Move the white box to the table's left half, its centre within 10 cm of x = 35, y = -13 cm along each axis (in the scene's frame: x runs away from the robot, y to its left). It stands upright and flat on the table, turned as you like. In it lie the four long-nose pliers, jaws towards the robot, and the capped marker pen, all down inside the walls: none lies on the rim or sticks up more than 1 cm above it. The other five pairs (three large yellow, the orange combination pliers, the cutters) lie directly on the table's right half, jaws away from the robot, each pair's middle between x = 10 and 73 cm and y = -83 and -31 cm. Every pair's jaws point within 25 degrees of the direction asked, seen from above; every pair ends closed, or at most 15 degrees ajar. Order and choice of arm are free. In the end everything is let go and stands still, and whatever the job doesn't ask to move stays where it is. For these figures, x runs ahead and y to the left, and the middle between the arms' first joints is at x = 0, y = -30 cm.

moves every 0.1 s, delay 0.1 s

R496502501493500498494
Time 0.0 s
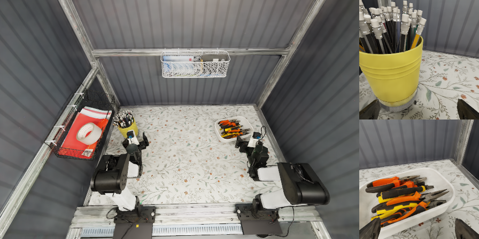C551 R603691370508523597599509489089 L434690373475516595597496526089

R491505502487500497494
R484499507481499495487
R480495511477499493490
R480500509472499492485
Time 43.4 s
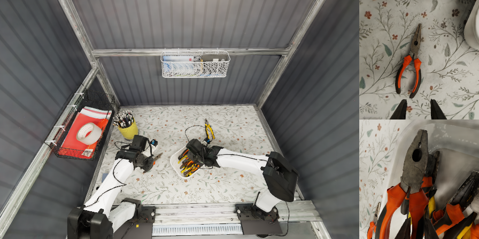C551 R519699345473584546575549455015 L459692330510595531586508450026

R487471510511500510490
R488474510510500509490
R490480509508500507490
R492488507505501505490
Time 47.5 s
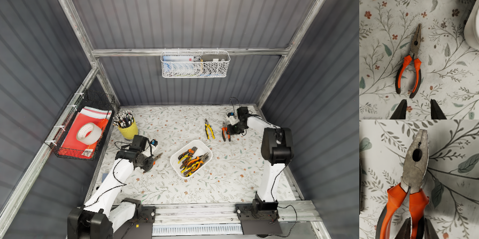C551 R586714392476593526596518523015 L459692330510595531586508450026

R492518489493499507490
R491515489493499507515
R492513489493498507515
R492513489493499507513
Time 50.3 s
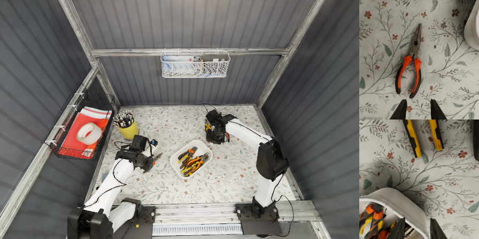C551 R547696361492599512596511475029 L459692330510595531586508450026

R479487488503515494500
R479492487502515492500
R475493485502516491500
R479495487502512492500
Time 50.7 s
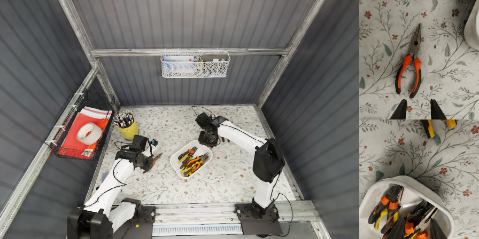C551 R538694357495599513594509466029 L459692330510595531586508450026

R481495486502513492500
R482494486502514491500
R480493486502514491500
R481494485502511492500
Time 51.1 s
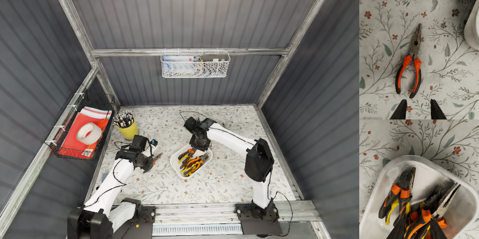C551 R526694351501599511590504457029 L459692330510595531586508450026

R487494488503510492500
R493494493503509493500
R495494497504507493500
R496495497504506494500
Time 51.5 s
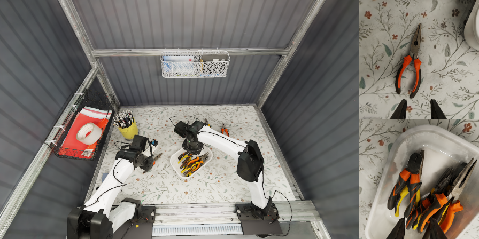C551 R520693347503599510588502452029 L459692330510595531586508450026

R498495498504504494500
R499495498504504494500
R499495499504503494500
R499495500504503494500
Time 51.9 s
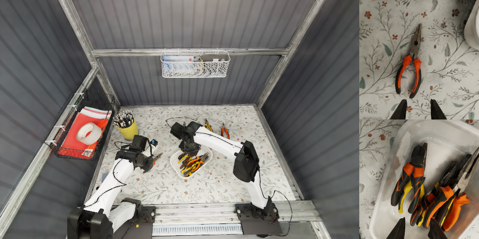C551 R516693345505599510586501450029 L459692330510595531586508450026

R500495499504503494500
R502495500504502495500
R505495501504502495500
R506495503505502495500
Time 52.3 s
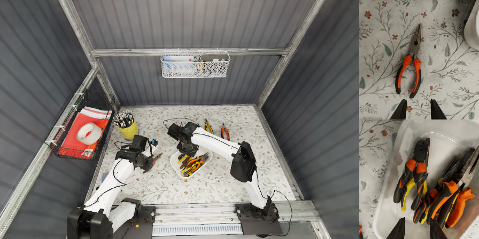C551 R514693344506599510586500448029 L459692330510595531586508450026

R506495503505501495500
R506495503505501495500
R506495503504501495500
R505496503504501496500
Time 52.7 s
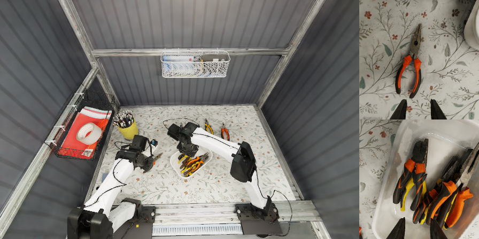C551 R515693344507599511585500448029 L459692330510595531586508450026

R504498503503500497500
R504500501
R502500500
hold
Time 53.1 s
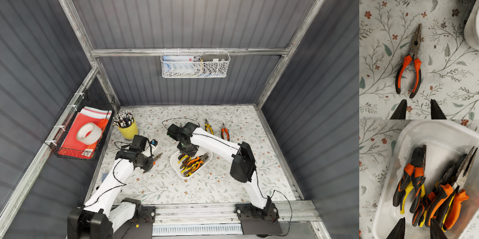C551 R516692345510598514585499447029 L459692330510595531586508450026

hold
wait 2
R497510504500499502495
R494520508501498504495
R495533510502499504500
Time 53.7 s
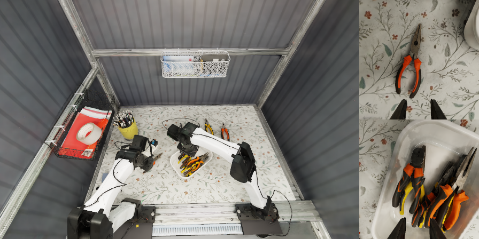C551 R516693345510598514585498447026 L459692330510595531586508450026

R496540512502499504500
R496539514502499504500
R497537516502499505500
R499535515502500504500
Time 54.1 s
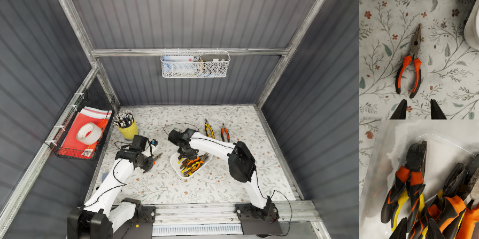C551 R516705345511598514586498449024 L459692330510595531586508450026

R501534512501500502500
R500522508
R502512505499500501500
R504507502
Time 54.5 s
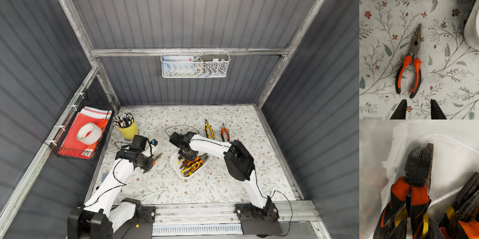C551 R517713347509598515586500448024 L459692330510595531586508450026

R504506502
R504505502
R504504502
R504504502498500500476
R504504502498500500476
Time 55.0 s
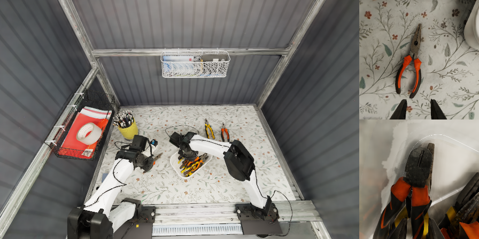C551 R516713347509598515586500448014 L459692330510595531586508450026

R504504502498500500486
R504504502498500500487
R504504502498500500487
R505493501
R506483500498500499490
R501473503504499505490
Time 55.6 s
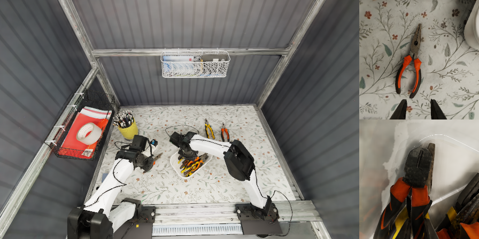C551 R517713347509599514586500448014 L459692330510595531586508450026

R497464506511499511490
R492459507516498518490
R488451510521497522490
R488450510522497523490
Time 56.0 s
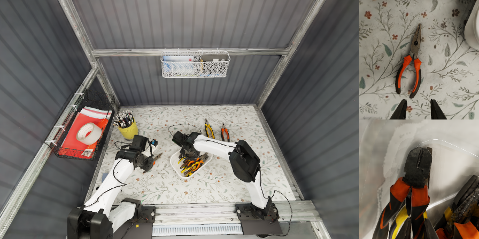C551 R518709347500598521585511449014 L459692330510595531586508450026

R486452511522497523490
R483452514524498525490
R478449519526498527490
R479454518523499523490
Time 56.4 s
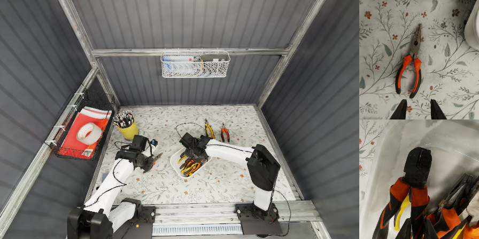C551 R520703346487594531584527453014 L459692330510595531586508450026

R481458516519499519490
R484463513516500515490
R489468509513500512490
R492469507512500510490
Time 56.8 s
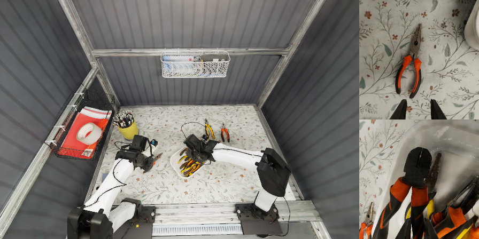C551 R519700346477589539581539457014 L459692330510595531586508450026

R490468509511500510490
R488468511511500510490
R487469512511500510490
R487469511510500510490
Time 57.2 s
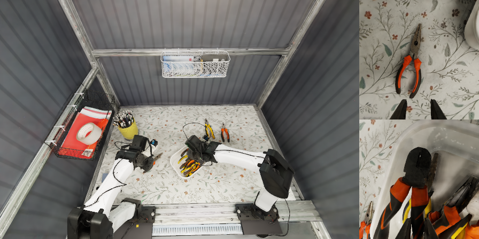C551 R520700346477589540581540458014 L459692330510595531586508450026

R487470510510500509490
R487469510510500510490
R488472510509501509490
R491481508507501506490
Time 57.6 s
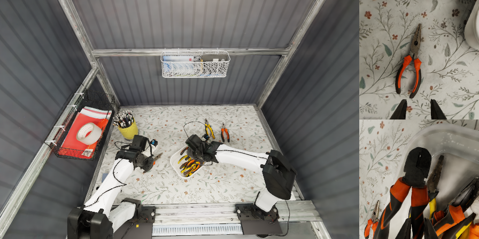C551 R519696347473586543579545459014 L459692330510595531586508450026

R494492505504500503490
R496499502
R497501500
R498502499
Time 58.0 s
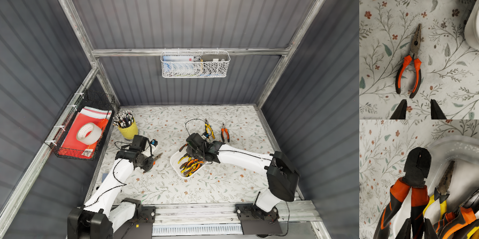C551 R517692349470582548577551461014 L459692330510595531586508450026

R499502498
R499502498
R500503499
R500502499
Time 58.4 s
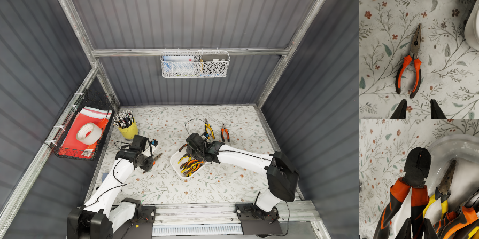C551 R517692349469582548577551462014 L459692330510595531586508450026

R500502500
R500502500
R500502500
R500502500
R500502500
R500502500
R500502500
R500502500
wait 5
R512501503499493497490
R524501506499487494490
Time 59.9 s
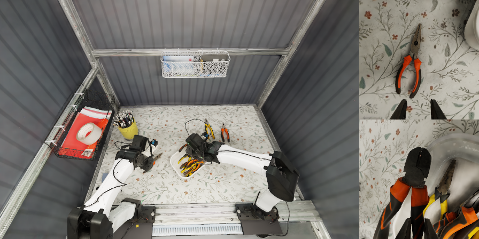C551 R517692349469583547578550463014 L459692330510595531586508450026

R536502510498483493490
R545501511498483493490
R545496509498482494490
R528492502499485497490
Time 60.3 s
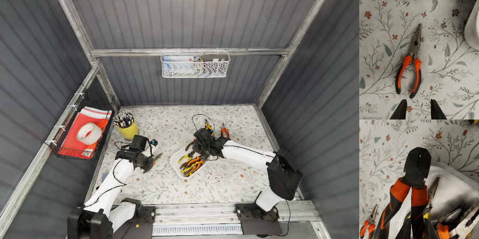C551 R528695354472586542585543470014 L459692330510595531586508450026

R526492501499484497490
R530494502498484497490
R537495505498484497490
R531494504499488498490
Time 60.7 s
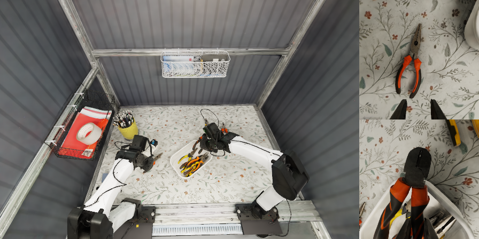C551 R541695359472588537591537481014 L459692330510595531586508450026

R528492503499487499490 L507500502
R528491503499485499490 L514500503
R533490506499484499490 L520500505
R527489507500488500490 L516498507500497500500
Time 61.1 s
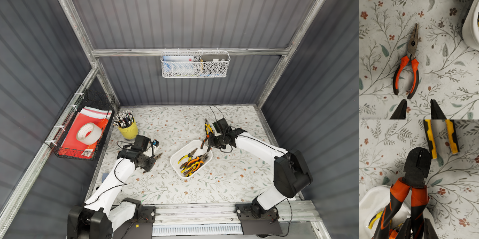C551 R550696361473590533594533488014 L462692330510595530585508448026

R525488509500487500490 L521496509501497499500
R524490510500485500490 L528496510500499499500
R529493511499484500490 L536497510500501499500
R525497508498487500490 L528497509
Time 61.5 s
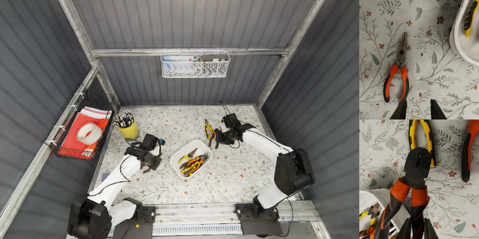C551 R563694367473591531596529498014 L472692332511596528583507445027

R524500506497487500490 L527498509500499500500
R524501507497486501490 L529497508500500500500
R529502511497485501490 L536498509499502500500
R524500508498488502490 L528499506
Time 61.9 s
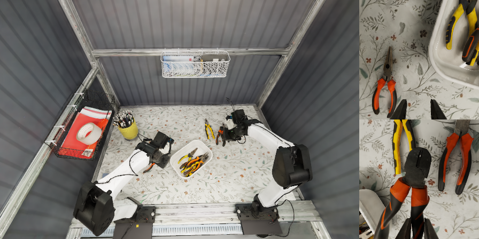C551 R574696372474593527597525507014 L482692334512596526580506441027

R524502507498487501490 L527499507500501500500
R522504506498486502490 L530499506499502500500
R527507510497485502490 L536498508499503500500
R522505507498489503490 L528500505
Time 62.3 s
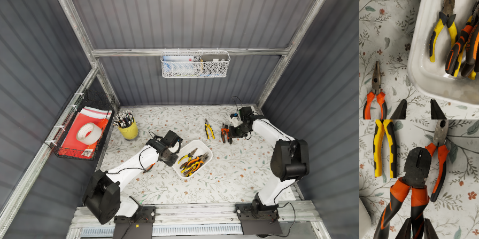C551 R583698376475594524596521516014 L491692335513596524578506437027

R523506505497489503490 L526500504498502500500
R522507504497487503490 L529500504498502501500
R526509508496486503490 L536500506498503501500
R520508504497489504490 L527502503498503501500
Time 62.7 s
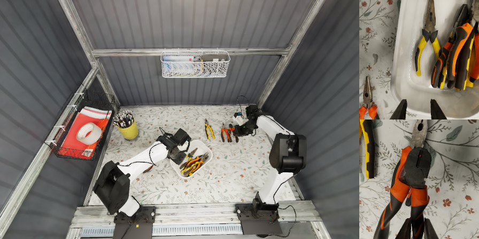C551 R594701381477595521595518524014 L502692338514596523575505434027

R520509502496490504490 L525502502497502501500
R520509503497489504490 L527502502497502502500
R524511509497489504490 L535501504497504501500
R518509505497492505490 L526503500497503501500
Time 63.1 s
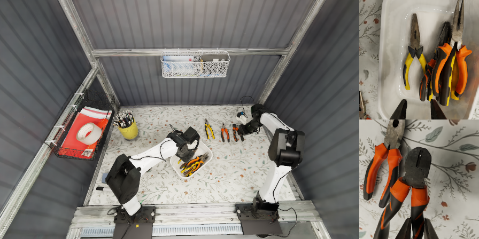C551 R605707386478596518593515534014 L514692340515597521571504429027

R509513502498496506490 L525503501496503501500
R500516499499498507490 L529503501496503502500
R498520503500500507490 L538502505496504501500
R495524500499501507490 L541504502496505501500
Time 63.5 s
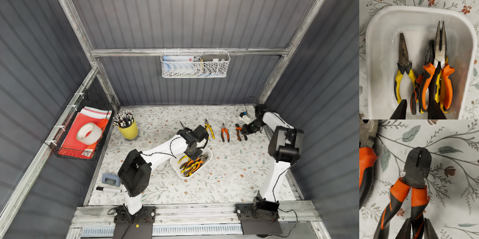C551 R611711389478596518592514536014 L525691343516597520567504426027

R493525494497501508490 L539505501496505501500
R492519490496501508490 L525505499496503501500
R492511490496501508490 L511505496496501501500
R492507489496501508490 L499505494496500502500
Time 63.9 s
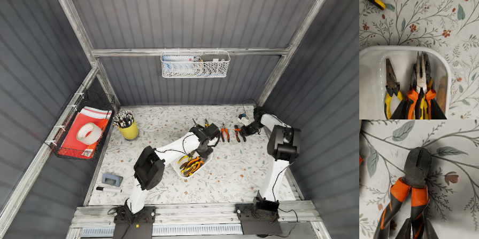C551 R611716390478596518592514536014 L536691345518597519563504423027

R492507489496501508515 L498504494496500502500
R492507489496501508515 L499504496497500501500
R492507489495501508513 L500503497
R492507487495501507500 L500504497
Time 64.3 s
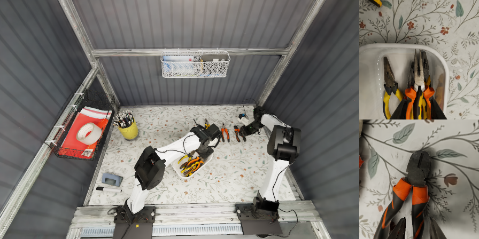C551 R610716390477596519592515537028 L536691343517597518563503422027

R493507488495501506500 L500504498
R494507489495501505500 L500502499
R498494488495501503500
R502482486495500502500
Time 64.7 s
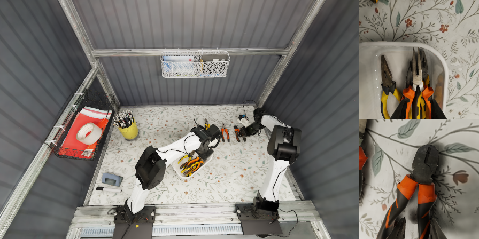C551 R609717388473595517591520536028 L536693343516597516563502422027

R502469482493500502500
R502457482493500501500
R501449486495499501500
R501453490
